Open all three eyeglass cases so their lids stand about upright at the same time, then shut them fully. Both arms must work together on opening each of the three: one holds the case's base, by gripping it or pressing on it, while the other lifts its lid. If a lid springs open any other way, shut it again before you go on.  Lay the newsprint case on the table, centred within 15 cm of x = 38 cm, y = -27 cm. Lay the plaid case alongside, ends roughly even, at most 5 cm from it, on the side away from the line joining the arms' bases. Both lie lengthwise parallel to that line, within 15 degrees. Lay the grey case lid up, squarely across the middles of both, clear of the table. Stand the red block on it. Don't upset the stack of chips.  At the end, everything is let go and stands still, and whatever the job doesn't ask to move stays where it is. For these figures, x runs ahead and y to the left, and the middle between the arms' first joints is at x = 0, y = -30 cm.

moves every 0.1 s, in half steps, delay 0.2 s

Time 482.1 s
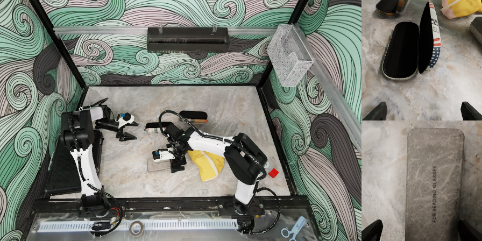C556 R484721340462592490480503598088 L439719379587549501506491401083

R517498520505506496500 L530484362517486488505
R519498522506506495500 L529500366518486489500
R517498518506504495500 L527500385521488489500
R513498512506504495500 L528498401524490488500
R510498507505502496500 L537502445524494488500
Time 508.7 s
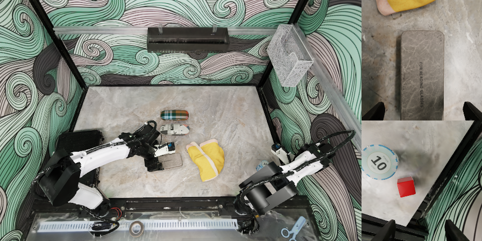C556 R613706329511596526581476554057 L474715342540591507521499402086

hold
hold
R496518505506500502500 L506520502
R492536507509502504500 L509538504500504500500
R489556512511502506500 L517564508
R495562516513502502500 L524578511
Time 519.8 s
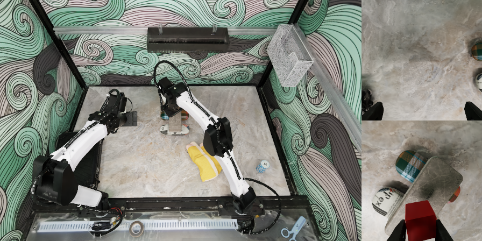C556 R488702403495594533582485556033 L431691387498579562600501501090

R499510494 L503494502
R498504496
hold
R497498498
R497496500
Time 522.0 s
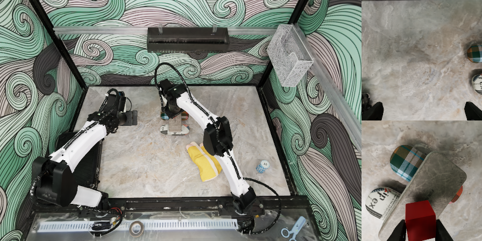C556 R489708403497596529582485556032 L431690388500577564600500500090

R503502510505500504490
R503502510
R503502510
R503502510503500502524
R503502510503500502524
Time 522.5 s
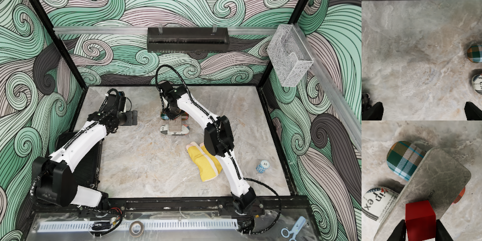C556 R489709403497595530582485556034 L431690388500577564600500500090

R504502508503500502519
R505498504
R504496501
R502490501
R501470496
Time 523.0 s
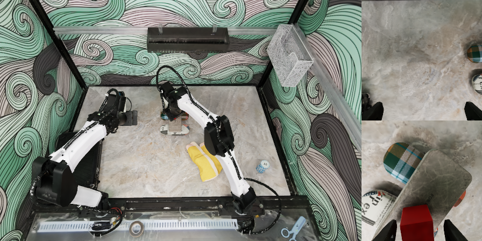C556 R490710404497595531582485555055 L431690388500577564600500500090

R502452491
R516428482503502502500
R525408477505506504500
R574414458510518510508
R617432445514532515508
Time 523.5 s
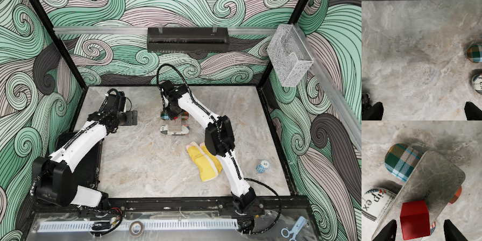C556 R491704403495594533582485555055 L431690388500577564600500500090

R650448438518542519511
R644440459529548527507
R631442469535548529510
R627446471534548528507
R607456478529542525507
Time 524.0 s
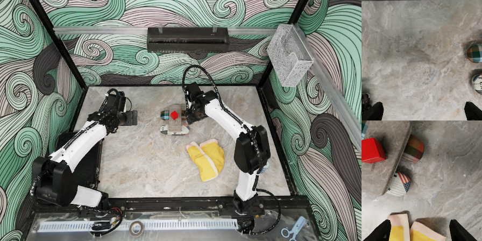C556 R521692388496591542594489534071 L431690388500577564600500500090

R590464483523536523500
R553478493515524516500
R528490499509514512500
R504498505504506508500
R496504505502504507500
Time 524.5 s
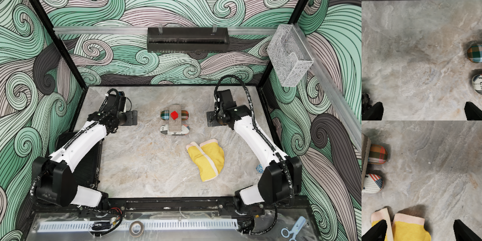C556 R541685382497583555599496511078 L431690388500577564600500500090

R494502505
R495500506
R495498506
R496498505
R496500505
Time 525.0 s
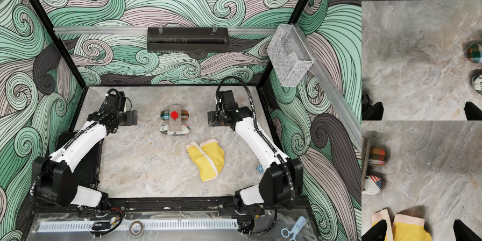C556 R541685382496583556599498511078 L431690388500577564600500500090

hold
hold
hold
hold
hold
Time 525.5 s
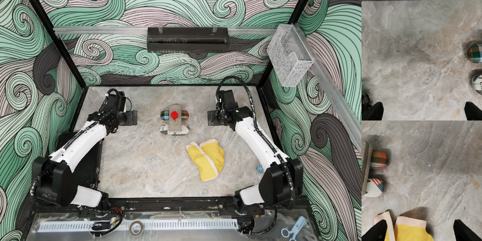C556 R540685383495582557600499509078 L431690388500577564600500500090

hold
hold
hold
hold
hold
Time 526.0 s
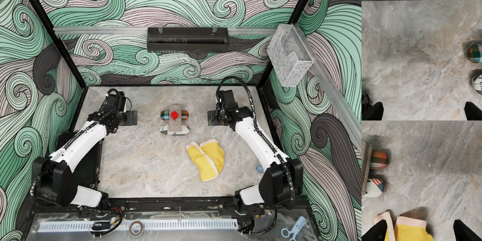C556 R540685383495582557600499509078 L431690388500577564600500500090

hold
hold
hold
hold
hold
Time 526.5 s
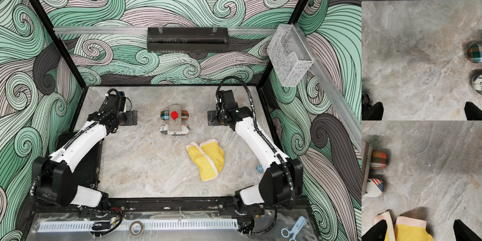C556 R540685383495582557600499509078 L431690388500577564600500500090

done
